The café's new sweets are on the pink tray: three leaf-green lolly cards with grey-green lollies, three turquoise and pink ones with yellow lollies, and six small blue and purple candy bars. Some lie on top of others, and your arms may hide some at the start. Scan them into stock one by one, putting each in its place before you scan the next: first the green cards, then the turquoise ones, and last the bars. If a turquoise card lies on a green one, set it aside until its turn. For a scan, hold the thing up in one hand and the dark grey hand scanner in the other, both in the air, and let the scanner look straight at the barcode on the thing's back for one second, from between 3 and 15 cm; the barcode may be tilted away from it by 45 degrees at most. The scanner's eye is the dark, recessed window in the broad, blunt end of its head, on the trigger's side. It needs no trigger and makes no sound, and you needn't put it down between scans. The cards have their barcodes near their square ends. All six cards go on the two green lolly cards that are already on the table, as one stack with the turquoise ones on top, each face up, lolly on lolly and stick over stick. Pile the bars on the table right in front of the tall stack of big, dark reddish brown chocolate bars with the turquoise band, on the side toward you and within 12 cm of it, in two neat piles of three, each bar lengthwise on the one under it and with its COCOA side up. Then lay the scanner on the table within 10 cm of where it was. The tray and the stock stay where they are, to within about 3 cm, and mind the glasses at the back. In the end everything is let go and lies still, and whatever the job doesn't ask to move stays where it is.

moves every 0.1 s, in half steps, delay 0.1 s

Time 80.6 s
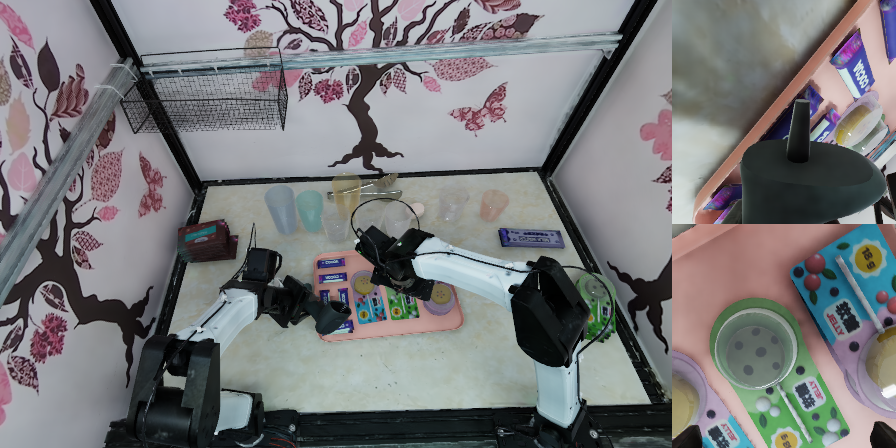C552 R533702357516593532592498460089 L477706345557578526546443568033

R496498501
R497498503
R495498504
R495498504
R495498504
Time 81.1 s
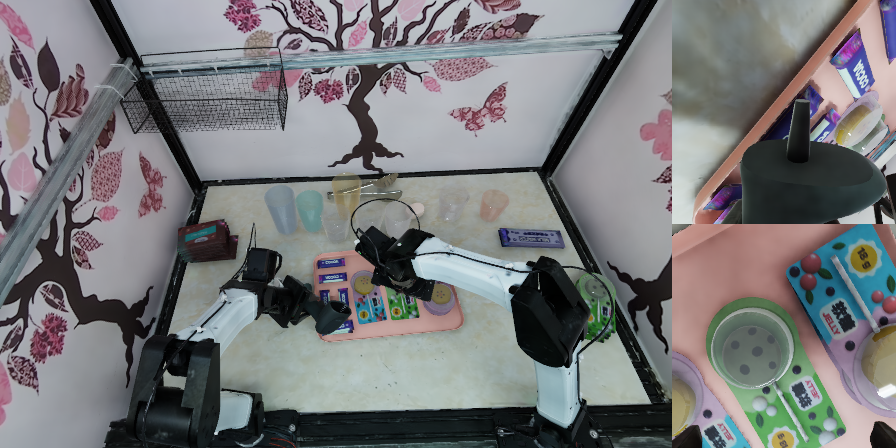C552 R533701357516593532592498460089 L477706345557578526546443568033

hold
hold
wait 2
R495520521
R493536542500504500500
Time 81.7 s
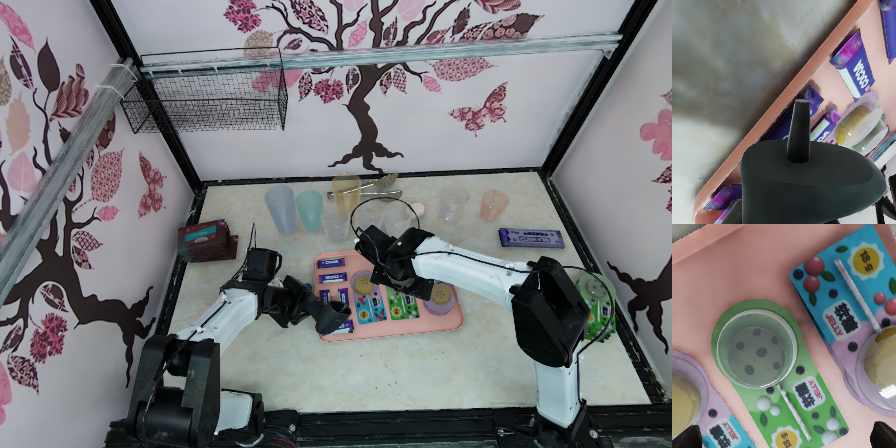C552 R533701357516593533592498460089 L477706345557578526546443568033

R492538540
R496554538497504499500
R499554535
R495550536500504500500
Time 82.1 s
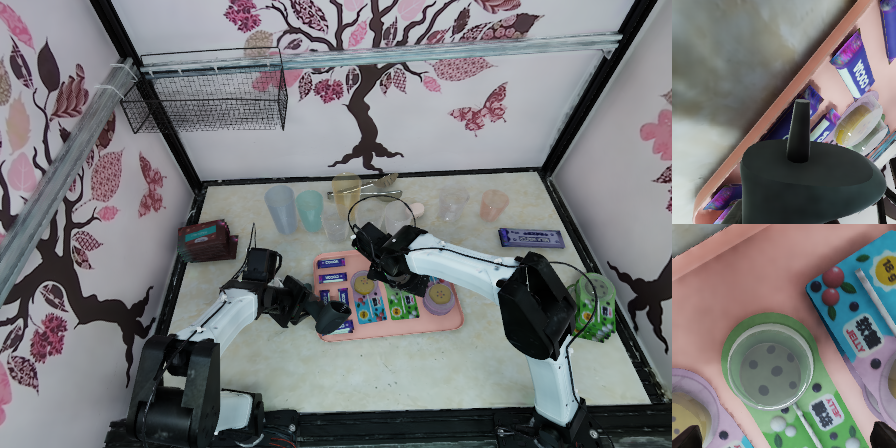C552 R531705362517593532591498458089 L477706345557578526546443568033

R494548534
R496542527
R498538522
R498536518
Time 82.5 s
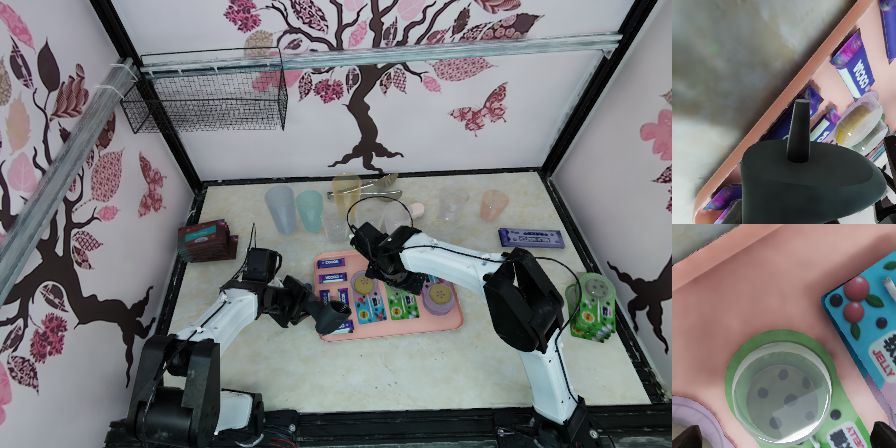C552 R531710365517593533590499457089 L477706345557578526546443568033

R499536515
R501538513
R502540512
R506538510
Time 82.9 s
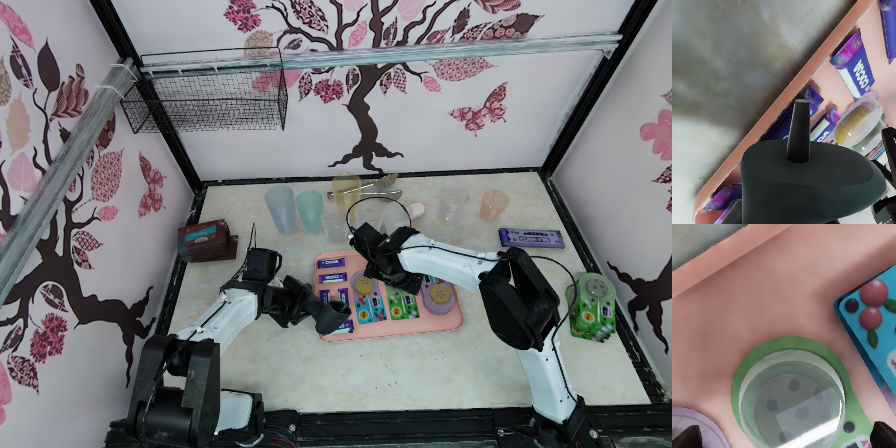C552 R530712366516593534590500457089 L477706345557578526546443568033

R507534508
R508530505
R508530503
R509530501
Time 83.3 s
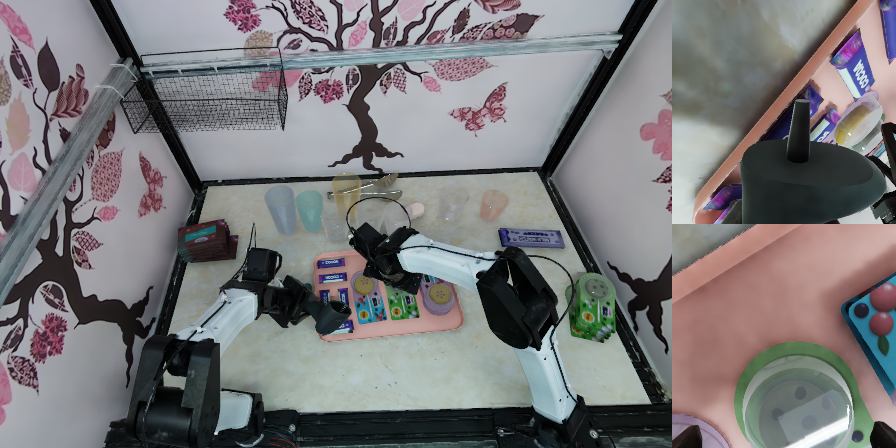C552 R529713367516593534590501457089 L477706345557578526546443568033

R509530501494500496500
R508526499494500496500
R507518497
R503506497
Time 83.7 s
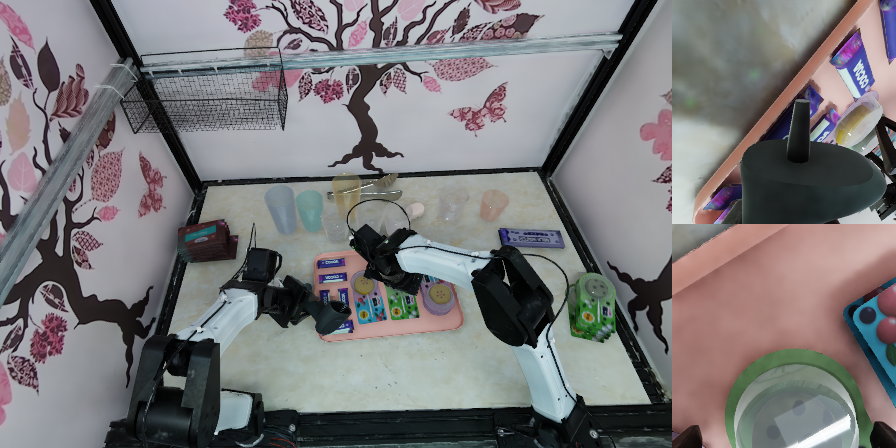C552 R531716368518593532590498457089 L477706345557578526546443568033

hold
hold
R499500498500500500465
R499500498501500502465
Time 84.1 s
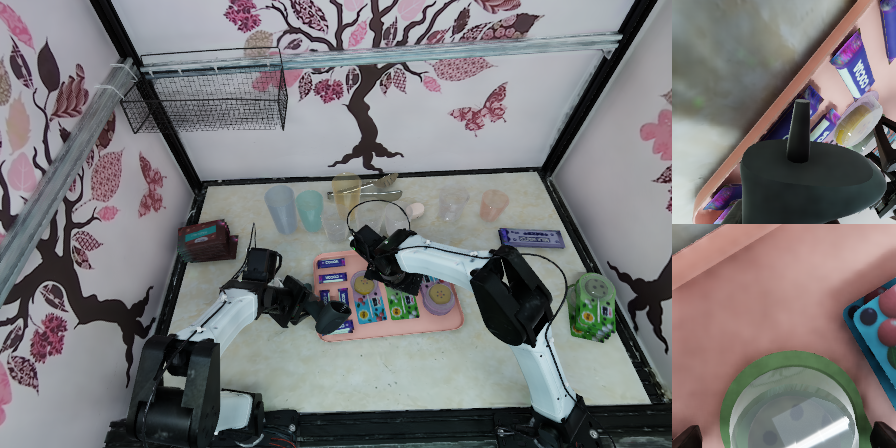C552 R531716368518593532590498457074 L477706345557578526546443568033

R499498498501500502481
R499498498501500502491
R499498498501500502491
R499498498501500502491
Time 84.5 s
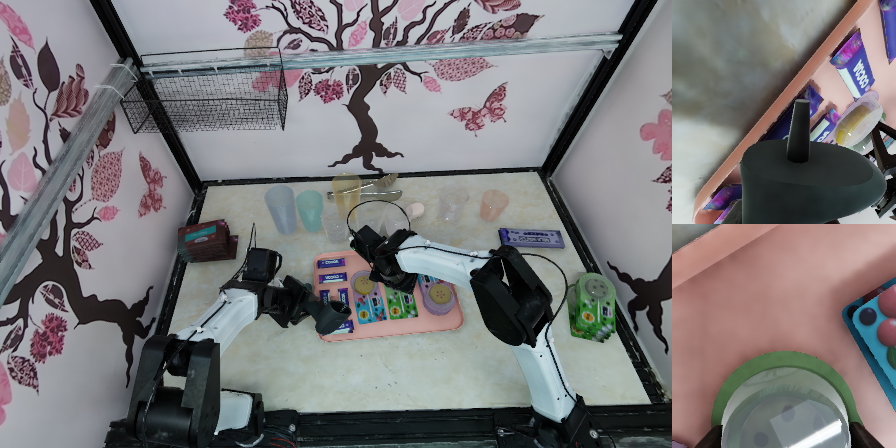C552 R531717368518593532590498457064 L477706345557578526546443568033

R499484498
R499470498
R497450497497502503490
R494428496496504506490
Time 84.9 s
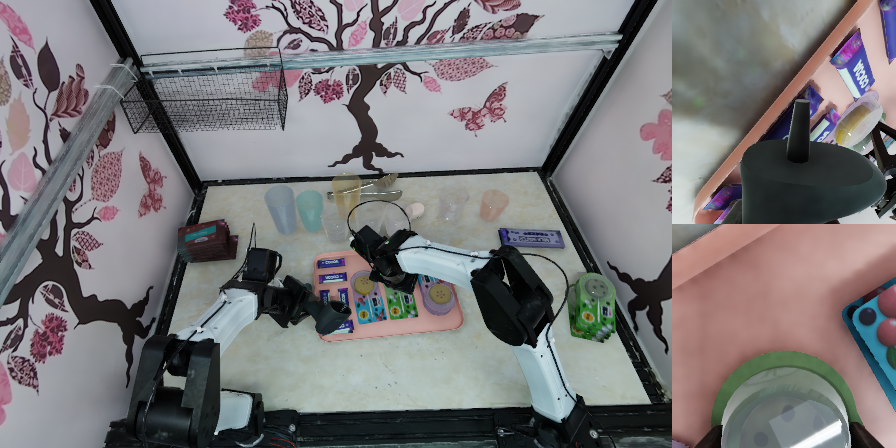C552 R531716367518593532590497457064 L477706345557578526546443568033

R488416496495510515490
R481412495494516522490
R480420488488524530490
R476426483486528536490
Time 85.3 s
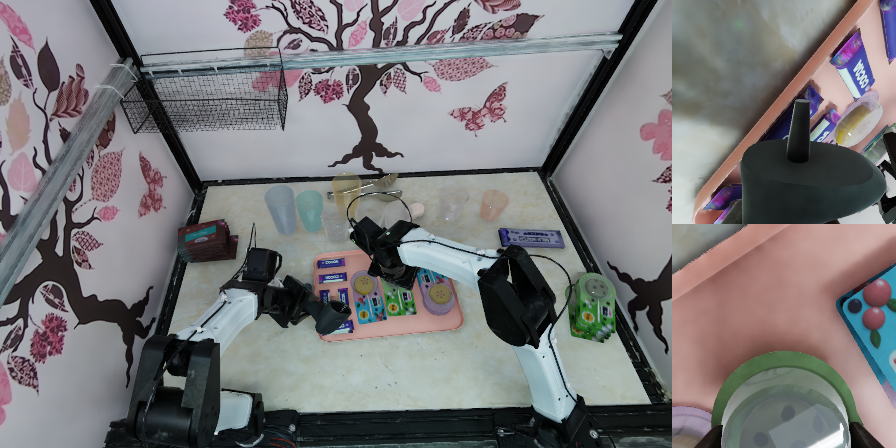C552 R529709367513595527588502453064 L477706345557578526546443568033

R475432480482532537490
R472432477481532540490
R466430479479534540490
R465430477477534541490
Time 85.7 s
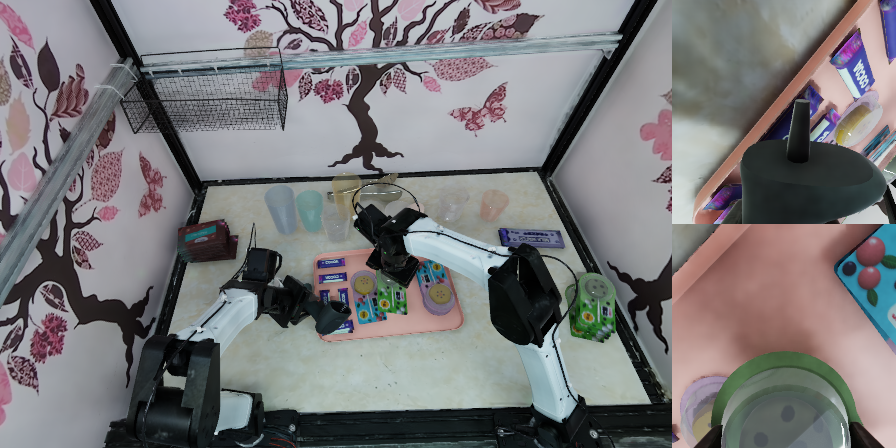C552 R526704364500599517579510440064 L477706345557578526546443568033

R465428477477534539490
R466428474474534538490
R466428474474534538490
R466426474471532537490
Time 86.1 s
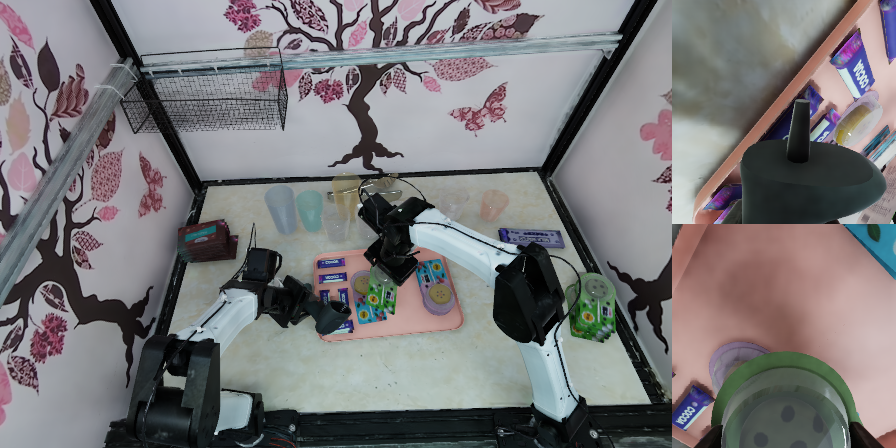C552 R521699362486599506566514427064 L477706345557578526546443568033

R466428474471532535490
R466426474471532535490
R472436477473528530490
R475444475474524527490
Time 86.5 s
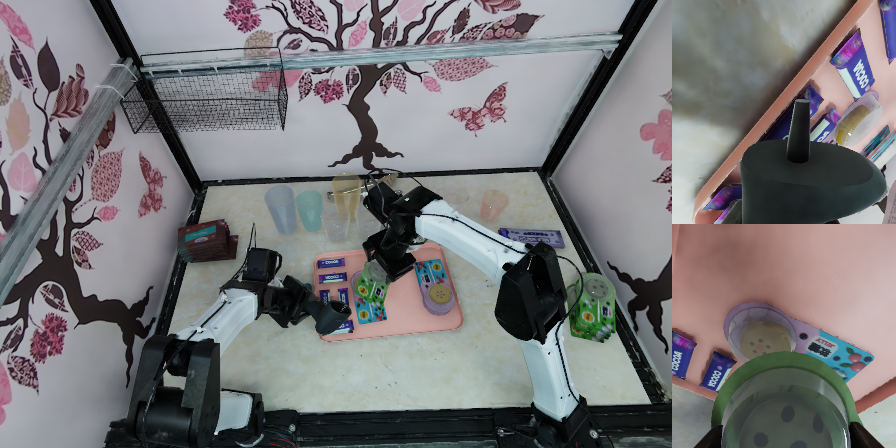C552 R517693360472596497553512416064 L477706345557578526546443568033

R483450483482516520490
R487456488491510514490
R491460493495506510490
R492462495499504509490
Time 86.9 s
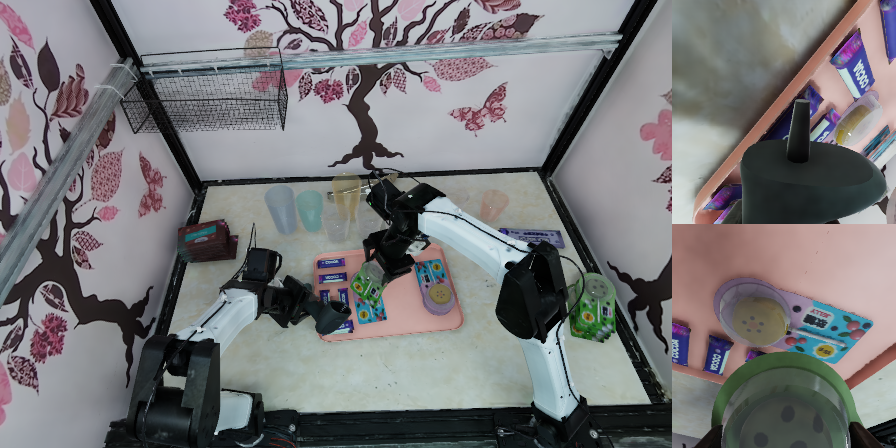C552 R516691358467594492547509412064 L477706345557578526546443568033

R492464497498502507490
R494464496500502506490
R495468498500502506490
R499480496
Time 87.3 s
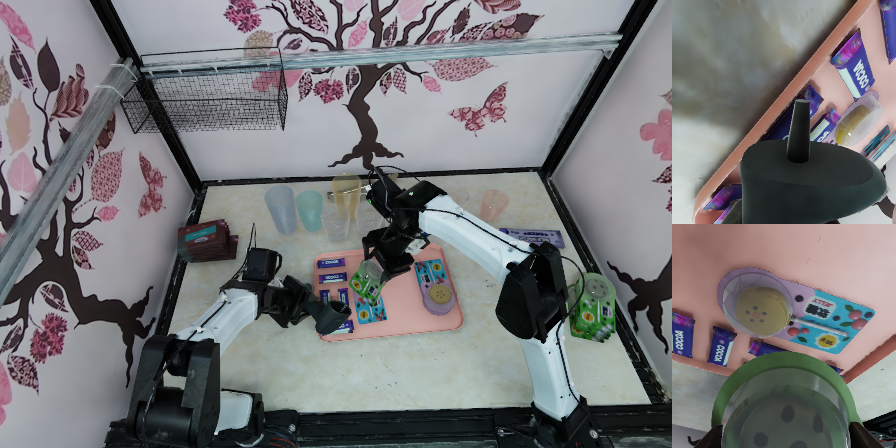C552 R515688358465593492546510412064 L477706345557578526546443568033

R499488496
R500492500
R501496502
hold
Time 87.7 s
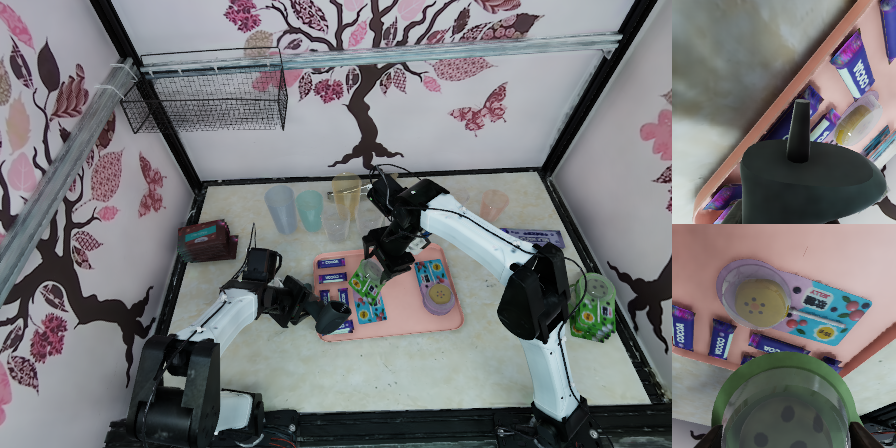C552 R515687357464593491545509411064 L477706345557578526546443568033

hold
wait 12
R526502501503500497490
R551502499505498492490
R580506497506498487490
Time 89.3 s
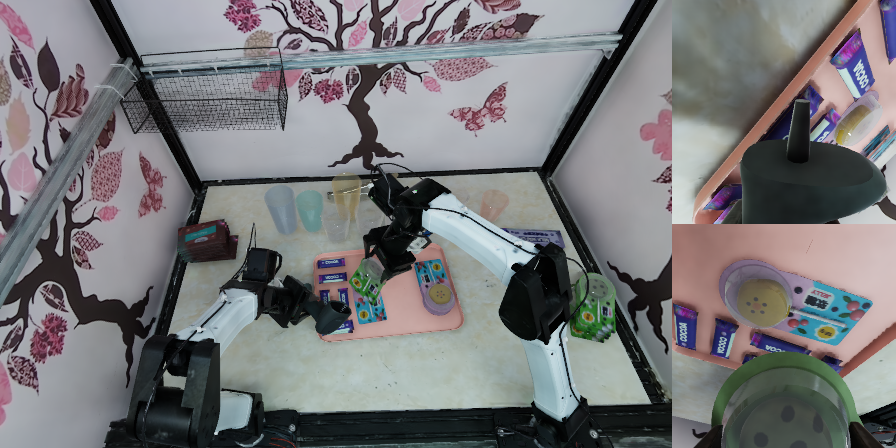C552 R517686357464593492544510411064 L477706345557578526546443568033

R594510498507496484490
R593516496508494482490
R593520496508492482490
R591522497507490480490
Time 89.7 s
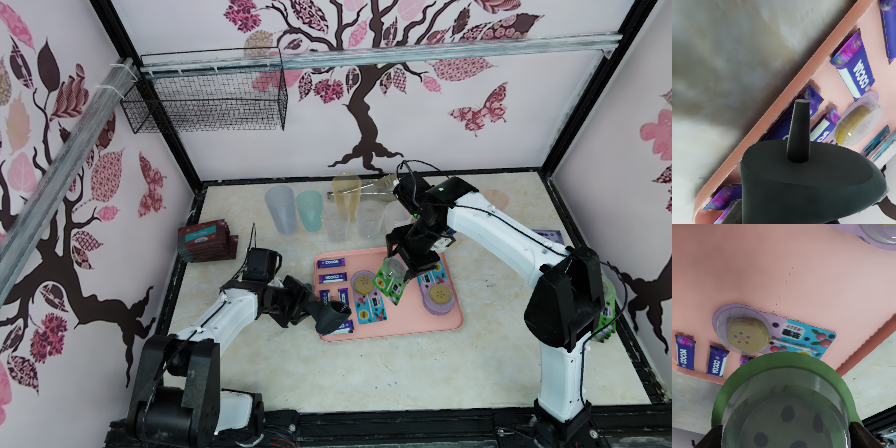C552 R532685357469595496544510411064 L477706345557578526546443568033

R595522495507490480490
R568520497506492483490
R571520494506492483490
R576520496506490483490
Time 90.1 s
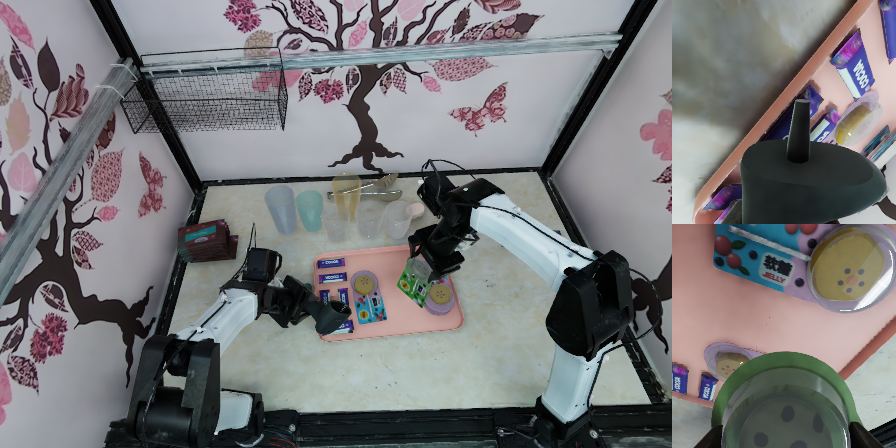C552 R543686357474597499546512412064 L477706345557578526546443568033

R591522492503492480490
R572518498502494482490
R571520496504492481490
R577522489501490480490
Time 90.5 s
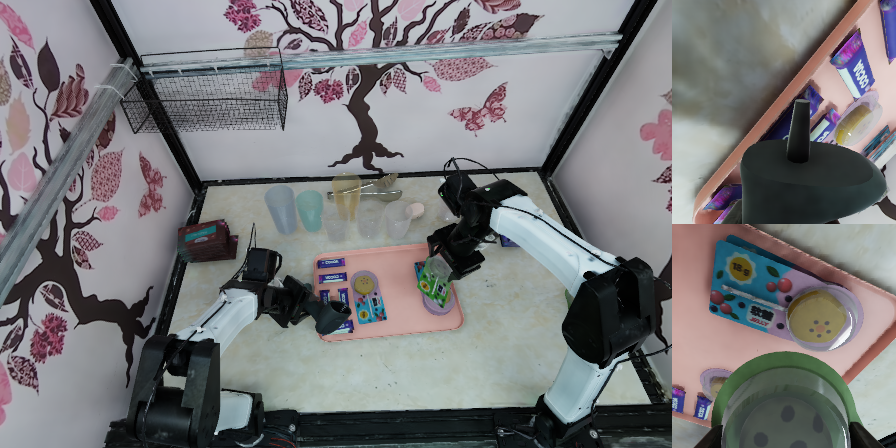C552 R555686357479598503547512412064 L477706345557578526546443568033

R593524485500490478490
R574518492502492482490
R574520492501492480490
R577522489501490480490
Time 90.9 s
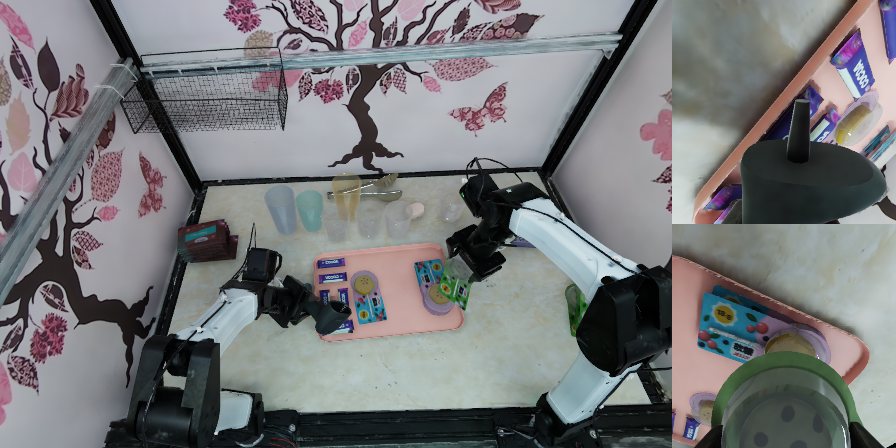C552 R567686357485599505548512413064 L477706345557578526546443568033

R592524488500490478490
R574520492499492481490
R573518495501490480490
R577520494501490480490
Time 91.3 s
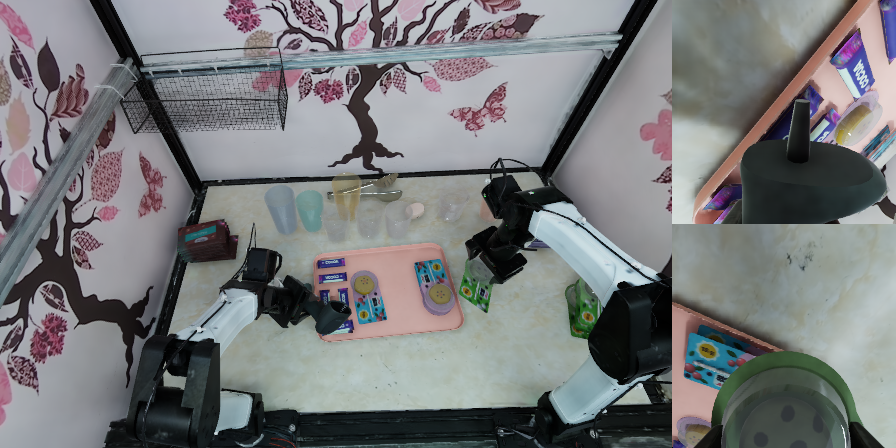C552 R578687356491599507550511414064 L477706345557578526546443568033

R590522489500490478490
R574518491499492481490
R572518493499490481490
R577520494499490481490
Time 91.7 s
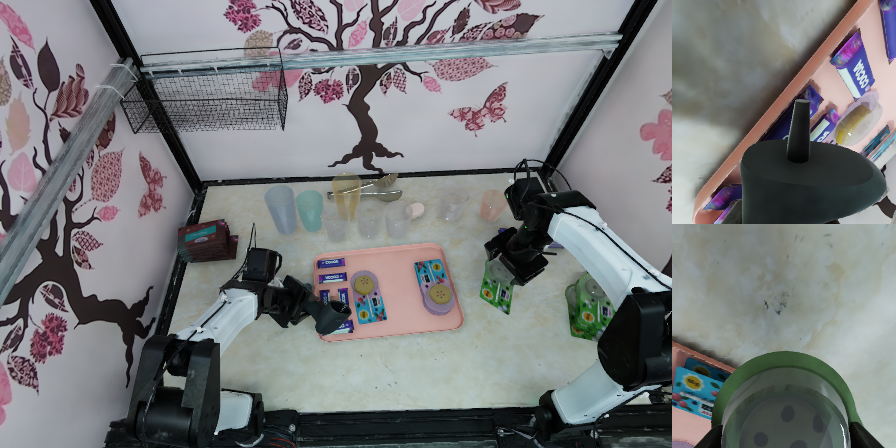C552 R589687355497599510551510415064 L477706345557578526546443568033

R589522491500490478490
R572520493499492481490
R571518494499490481490
R576518496499488481490
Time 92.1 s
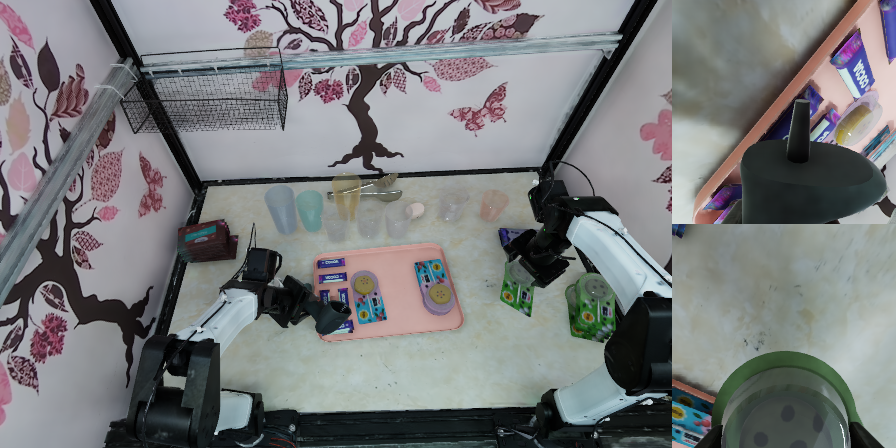C552 R601687355502599513552509415064 L477706345557578526546443568033

R591520492498490479490
R572518493497492482490
R571518494499490481490
R573518495499490481490
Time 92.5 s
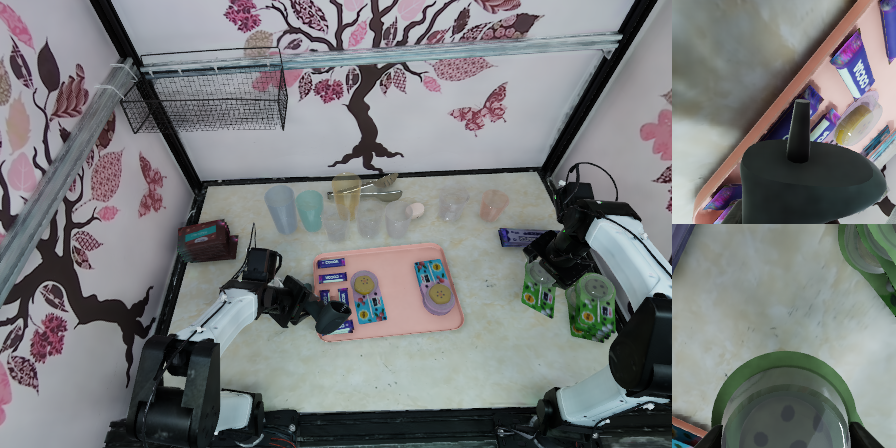C552 R612688354508599515554508416064 L477706345557578526546443568033

R588518494498490479490
R573516495497492482490
R569516497497490482490
R574518497497490482490
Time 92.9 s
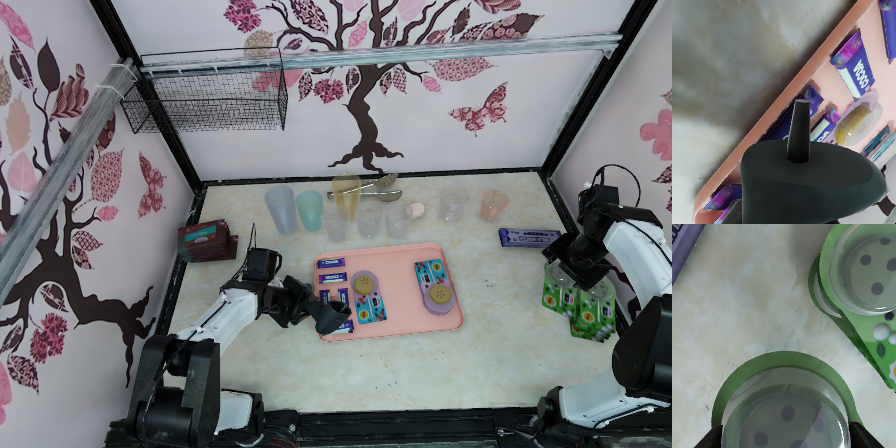C552 R624688353514598517555506417064 L477706345557578526546443568033

R588520496499490481490
R573518495498492484490
R570522498497490482490
R569522501497490482490
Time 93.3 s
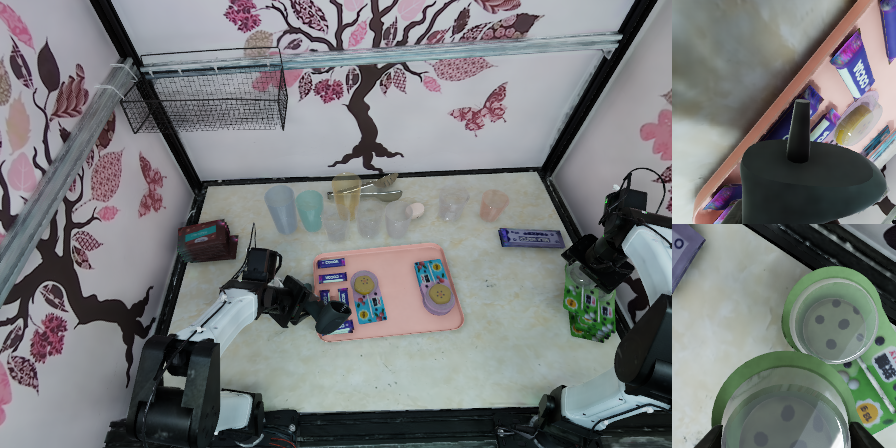C552 R635688352520596520556505417064 L477706345557578526546443568033

R573524500498492484490
R566526498497494486490
R552536501493494488490
R540544504492492490490
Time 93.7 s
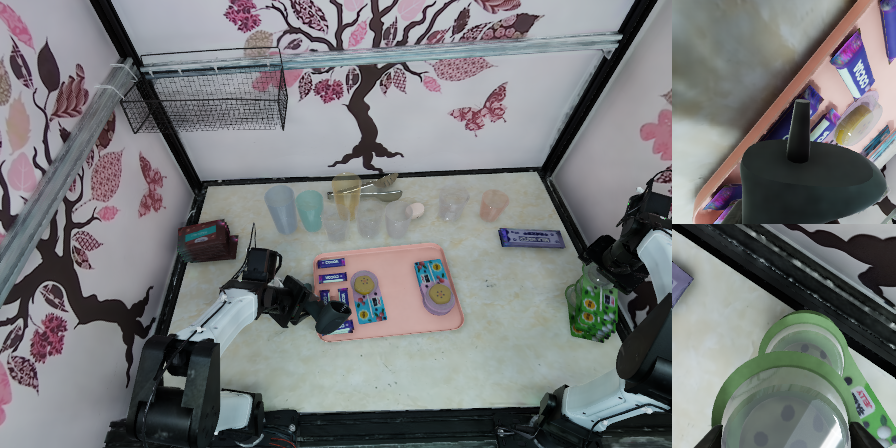C552 R644688352525594523558505419064 L477706345557578526546443568033

R535550501493494492490
R534550500493496492490
R528542500493496494490
R521542505493496494490
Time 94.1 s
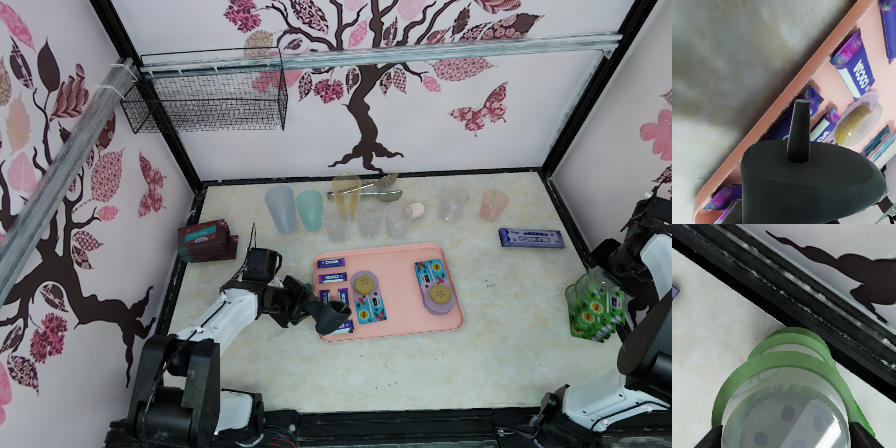C552 R648691352527593524559503420064 L477706345557578526546443568033

R514544503492498497490
R509550501490498497490
R509550501490500497490
R508548499490500497490
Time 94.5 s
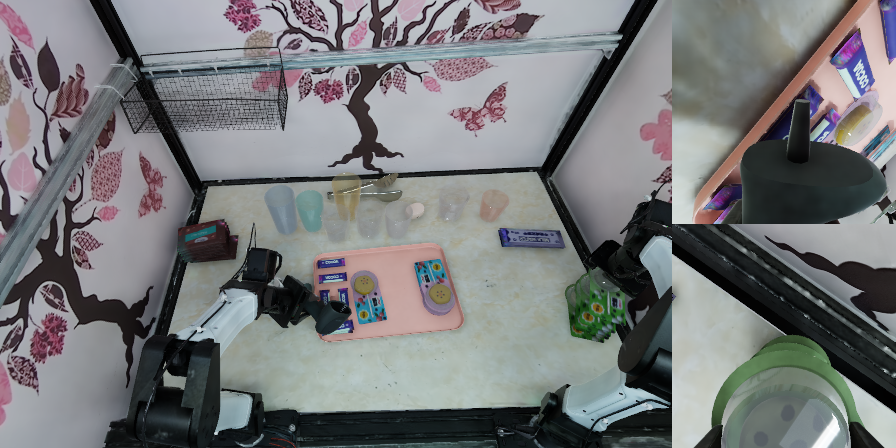C552 R649693352527593524560503420064 L477706345557578526546443568033

R509540501492500497490
R508534499492500497490
R508532499492500497490
R507532497491500499490
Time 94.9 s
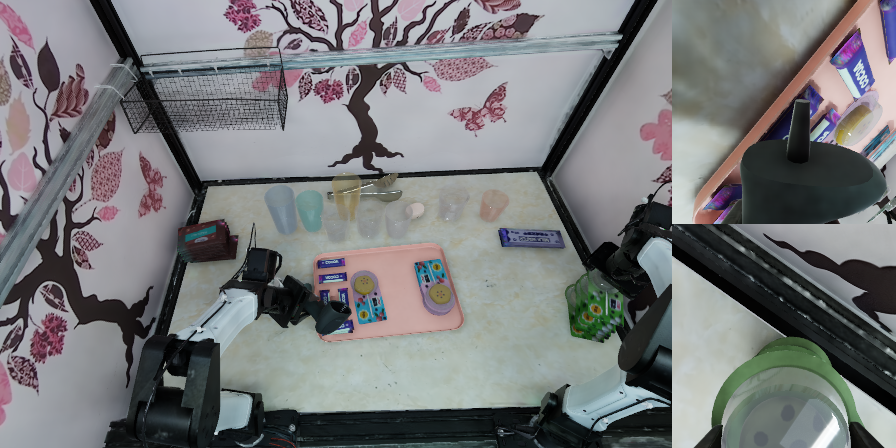C552 R649694353528593524560503420064 L477706345557578526546443568033

R507532497491500499490
R506532498491498499490
R505528496491498499490
R503516497
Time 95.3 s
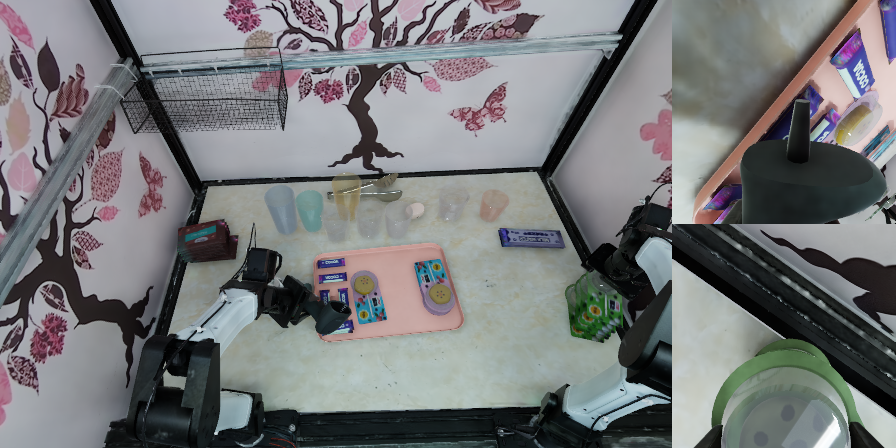C552 R650698352528594521560501420064 L477706345557578526546443568033

R504504499
hold
hold
hold
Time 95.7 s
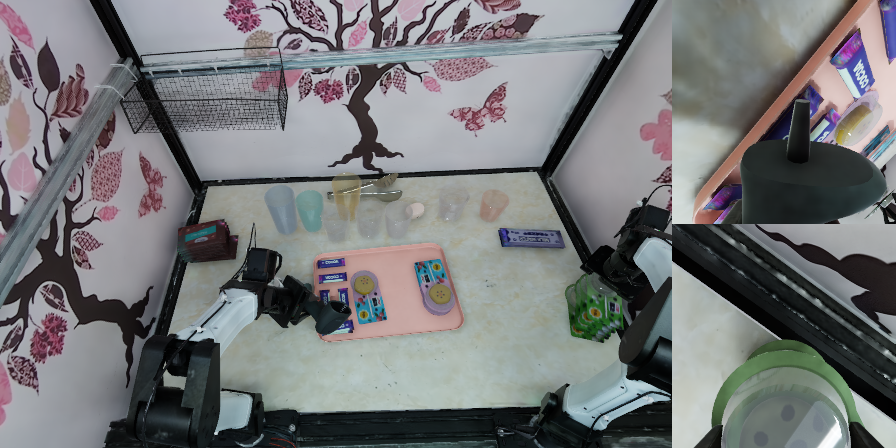C552 R650698352528594521561499420064 L477706345557578526546443568033

hold
R498500501500502500527
R498500501500502500527
R498500501500502500518
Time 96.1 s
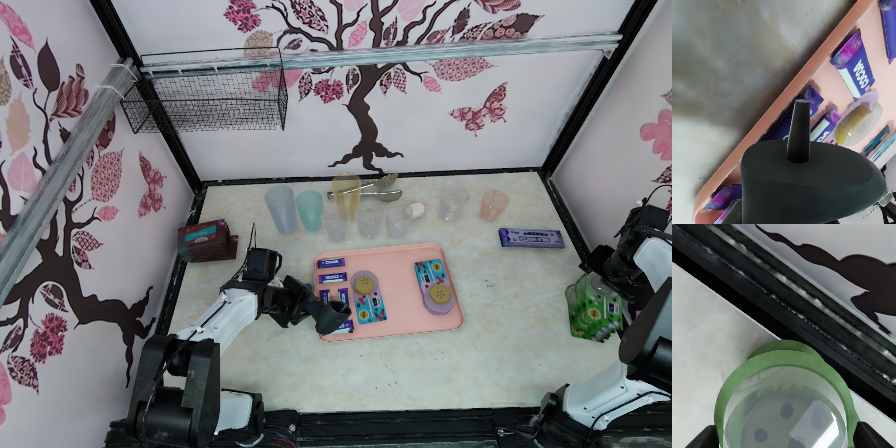C552 R650698352529594520560499420089 L477706345557578526546443568033

hold
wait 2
R498484501
R498468501500500500500
R487456501498492501500
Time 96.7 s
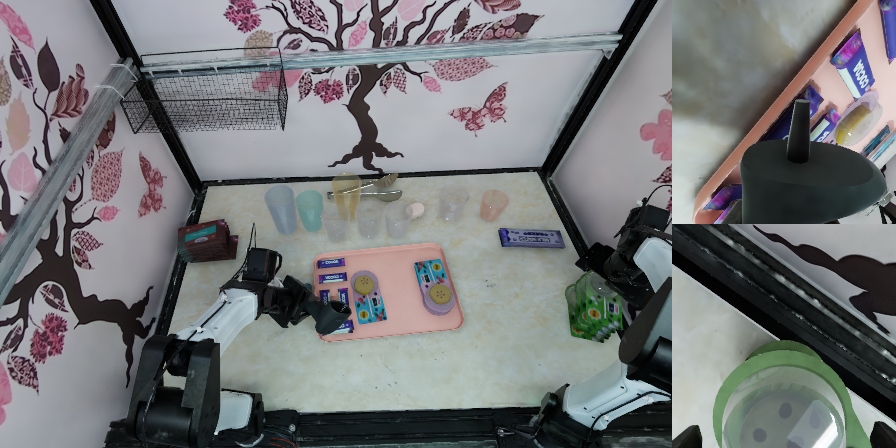C552 R650698352529594520560499420089 L477706345557578526546443568033

R477446501496484501500
R454458497492470501500
R434468496488458502500
R421476494486448503500
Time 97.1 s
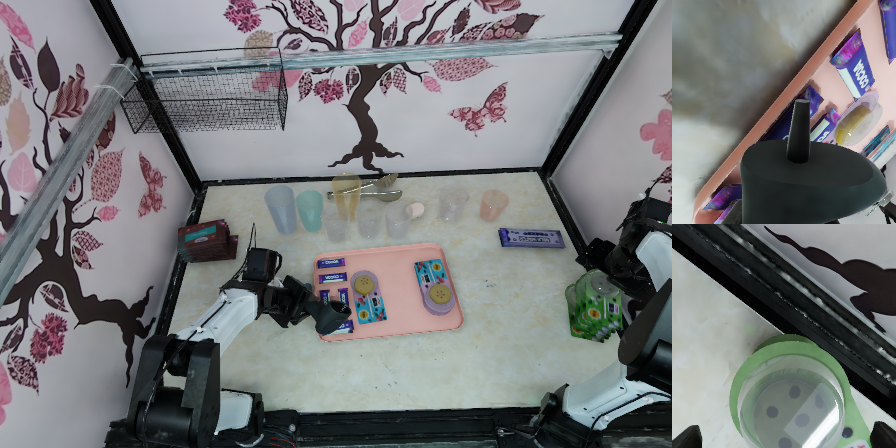C552 R646694353527594519567496426089 L477706345557578526546443568033

R416484494484444504500
R414488493484442504500
R412492489483442505500
R411496487483442507500
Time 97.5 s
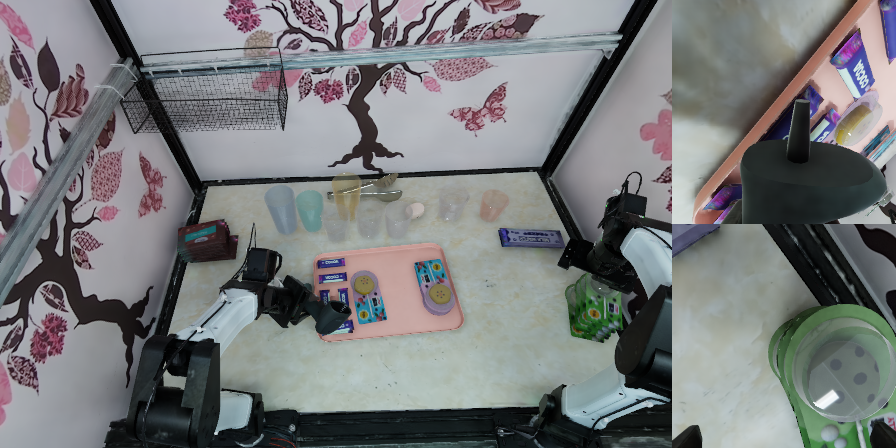C552 R635693354522596518584491447089 L477706345557578526546443568033

R412498483483442507500
R412500483486442508500
R411500481487442510500
R412500483487440510500
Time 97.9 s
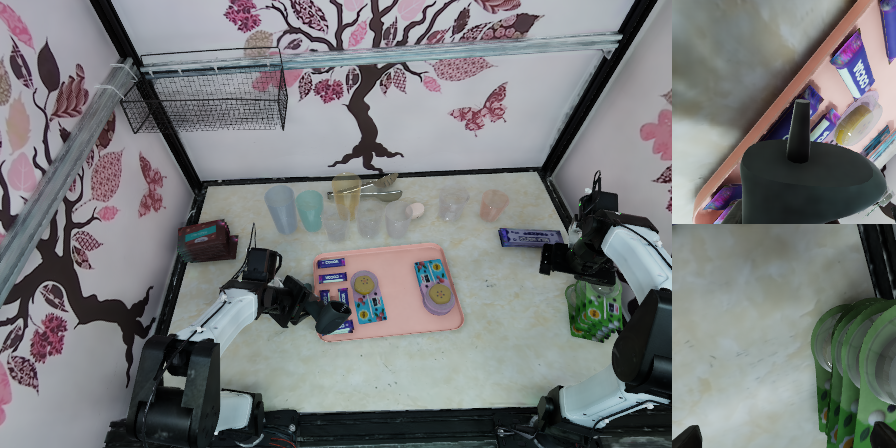C552 R623693354516597517595489472089 L477706345557578526546443568033

R412500483487440510500
R411500481487440510500
R411500481487440511500
R411500481489440511500
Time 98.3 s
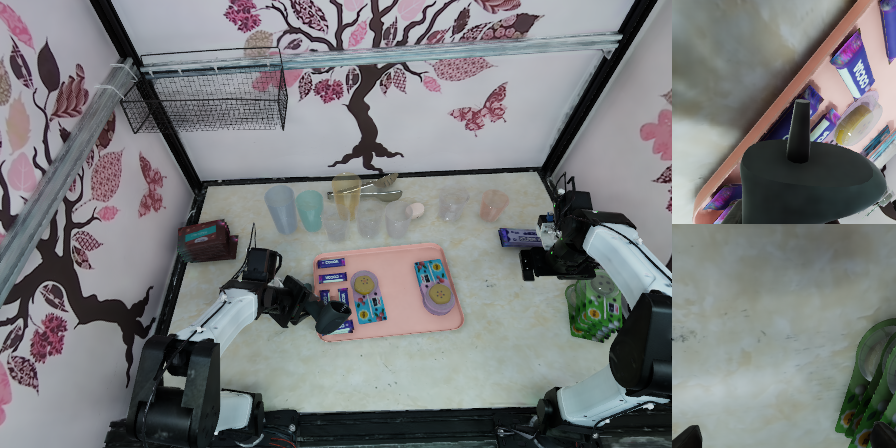C552 R611694355510598515599490501089 L477706345557578526546443568033

R413502480489440511500
R413502480489440511500
R413502480490440513500
R413504480490440513500
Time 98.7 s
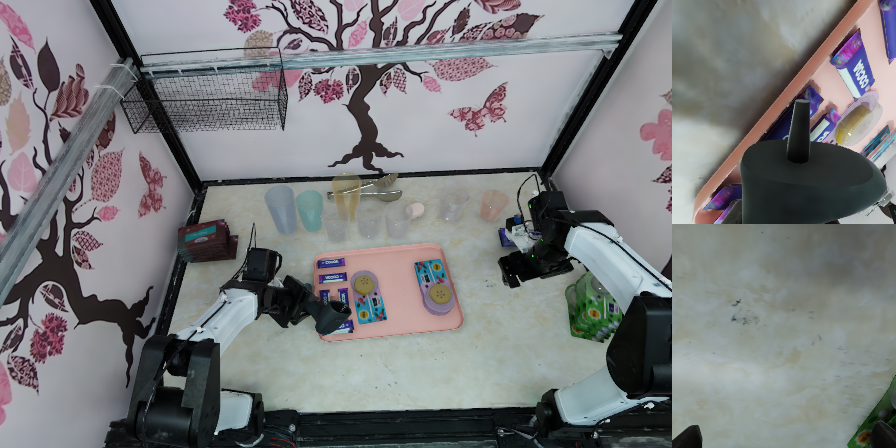C552 R599694355503599515595493529089 L477706345557578526546443568033

R413504480492440512500
R414506482492440512500
R414506484490440513500
R415506486492440514500
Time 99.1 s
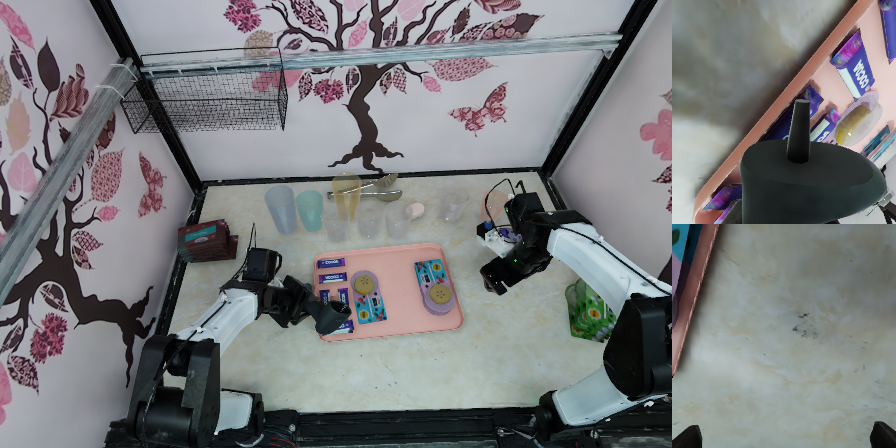C552 R587695354497599513584496555089 L477706345557578526546443568033

R414502488494440513500
R412496489498440516500
R412494494499440515500
R412496496502440516500
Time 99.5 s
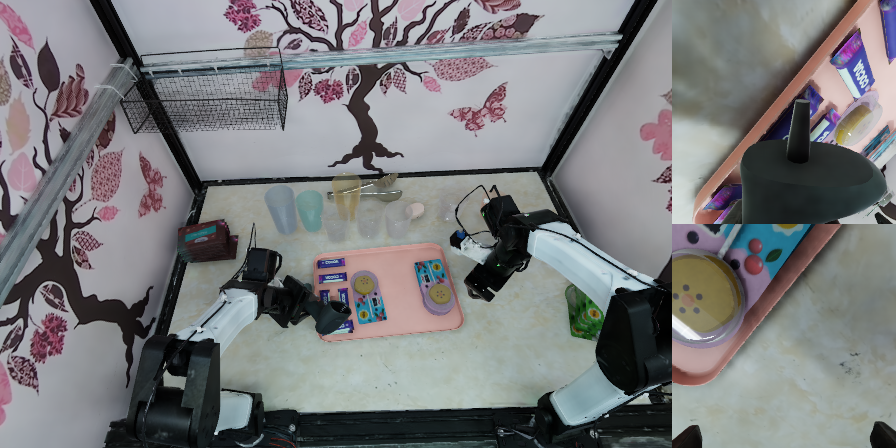C552 R575697353490599509565500576089 L477706345557578526546443568033

R415496497502442516500
R434494496501456514500
R443492497501462514500
R447492497501466514500
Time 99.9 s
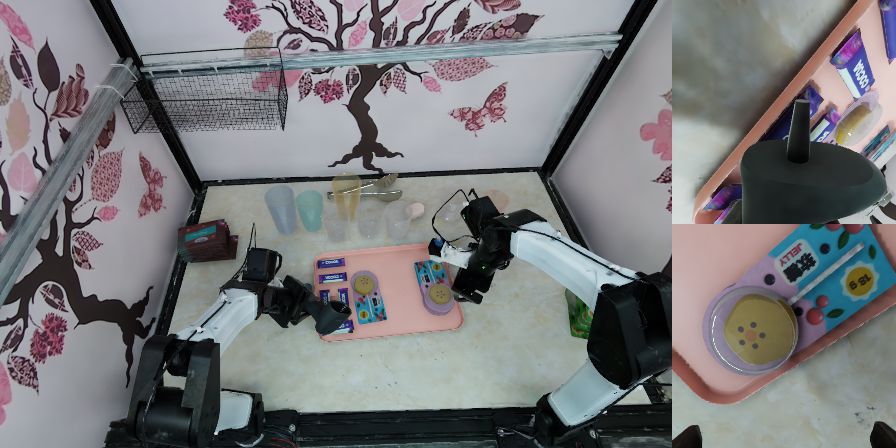C552 R566698353485599507547500588089 L477706345557578526546443568033

R448492494501466513500
R451492495501470513500
R461492494500476511500
R466492494500480511500
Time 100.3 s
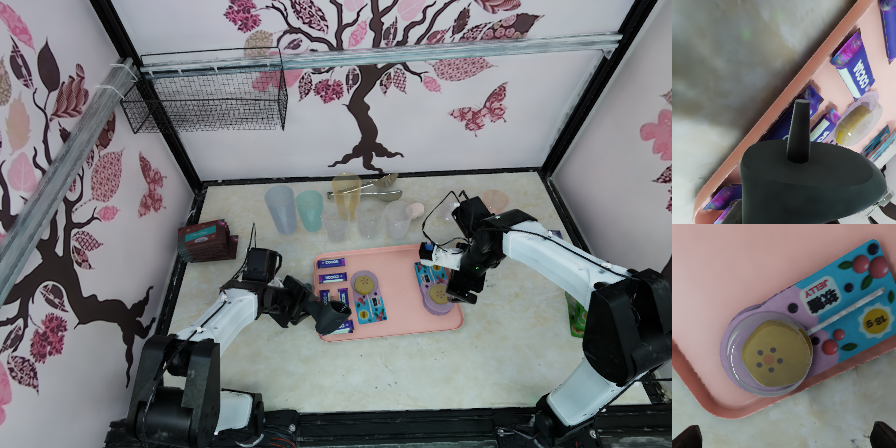C552 R561698353482598507535500594089 L477706345557578526546443568033

R466492494497480510500
R464492495497480510500
R463492493497480510500
R467492492497480510500
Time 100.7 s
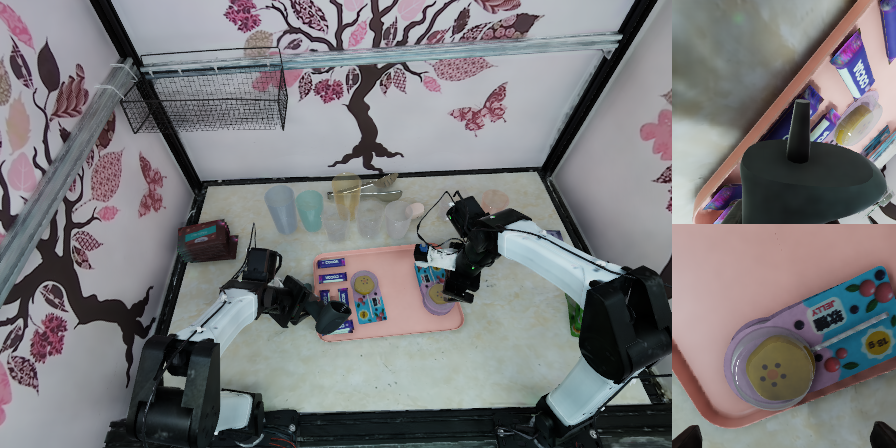C552 R558698354481598506529499596089 L477706345557578526546443568033

R473492491497484510500
R477492492497488510500
R482492492497492510500
R482492492495492508500
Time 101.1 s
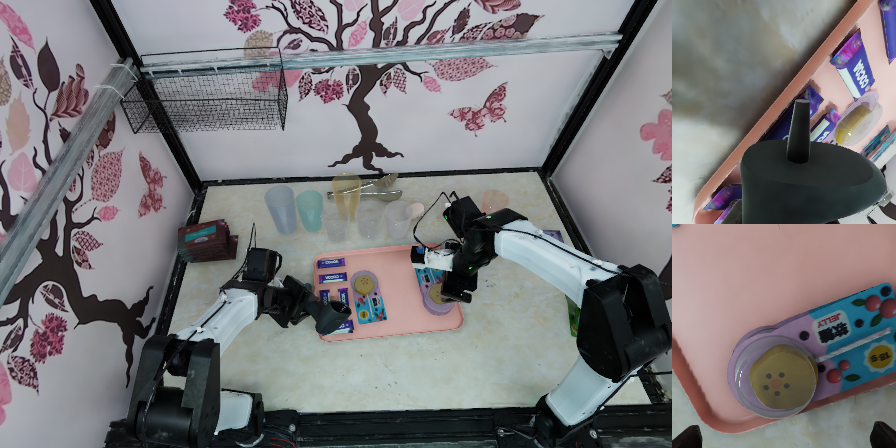C552 R557698354480598506525499597089 L477706345557578526546443568033

R483492489495494508500
R483492489495494508500
R487492488496494506500
R492494490495496504500
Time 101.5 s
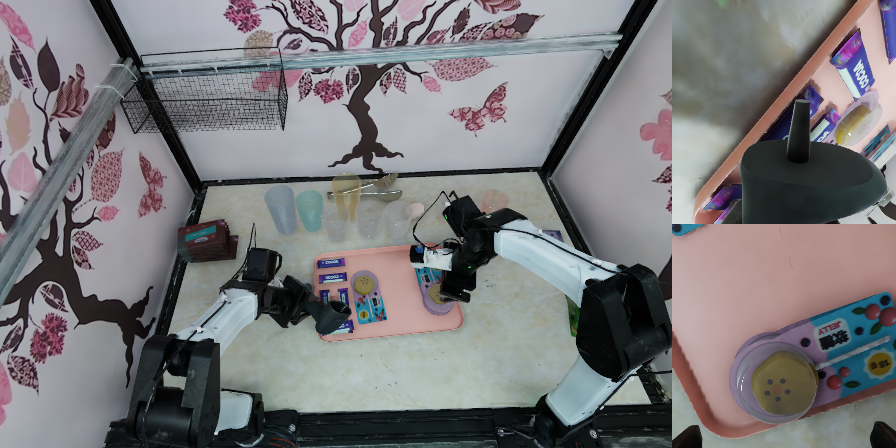C552 R555698354477597505524500597089 L477706345557578526546443568033

R497496493
R500498494
R502502495
hold
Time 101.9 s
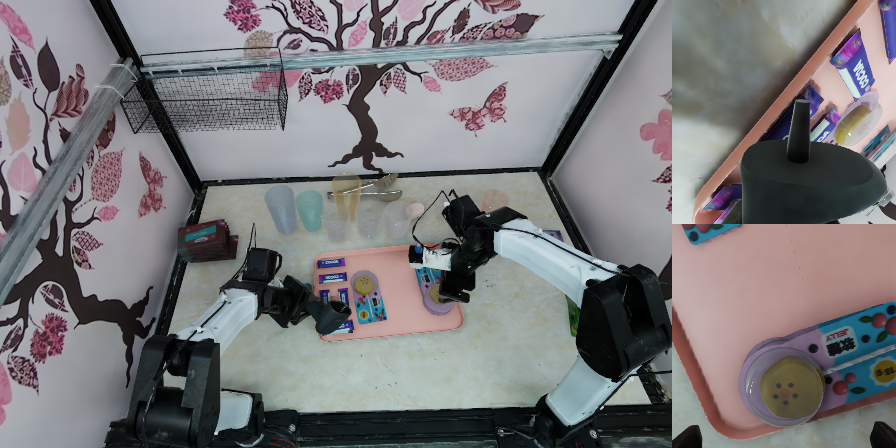C552 R555697353476597504522502597089 L477706345557578526546443568033

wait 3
R503520501
R503540501
R504556500
R505560502
